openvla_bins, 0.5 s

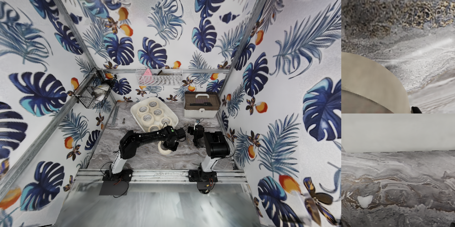R 224 124 996, 7 -38 92, 100 6 -5, 93. L 3 273 844, 1 64 77, 92 30 -26, 23. Camera 891, 0 -64 -77

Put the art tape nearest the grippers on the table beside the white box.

128 128 128 128 128 128 255 128 136 138 128 128 128 0
